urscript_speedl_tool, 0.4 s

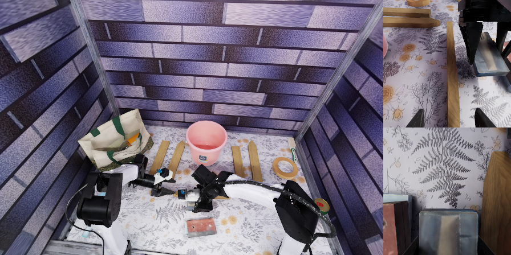R 22 821 327, -41 91 -1, -3 0 100, 51. L -85 799 400, 90 43 -3, -2 -1 -100, 54. Camera 885, 0 71 70, 100 -1 0

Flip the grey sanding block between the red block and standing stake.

speedl(in_tool([-0.038, -0.005, 0.074, 0.00, -0.01, 0.00]), a=5) # right
rq_move(169) # right
speedl(in_tool([0.000, 0.000, 0.000, 0.00, 0.00, 0.00]), a=5) # left
rq_move(112) # left
